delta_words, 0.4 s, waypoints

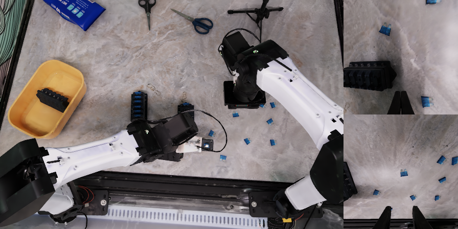R 167 738 266, 4 100 -2, 100 -4 -1, 28. L 0 802 180, 31 92 24, -9 28 -96, 0. Camera 845, -3 95 31, 100 3 0

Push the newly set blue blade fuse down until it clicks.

R right 0 tipaway 0 close 1 L right 12 down 2 away 11 tipaway 2 ccw 2 tipright 3 open 1
